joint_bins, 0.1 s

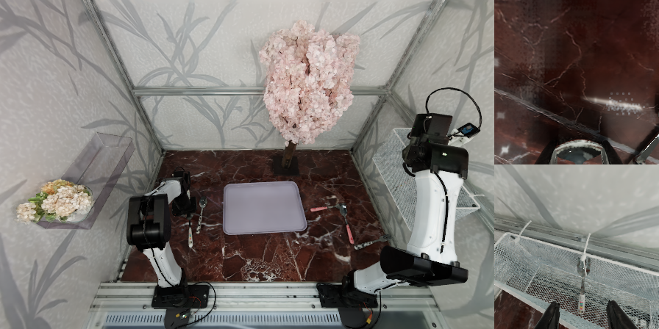R joints -15 89 120 -73 40 37, 305 -506 425, 35 -79 -51, -93 -36 -9, 39. L joints 6 108 67 -50 1 -8, 325 335 13, -1 0 -100, 22 -97 0, 37. Camera -101 56 890, 64 0 -77, 0 -100 -1

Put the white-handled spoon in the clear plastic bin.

133 119 120 128 124 124 106 127 125 135 118 125 129 0
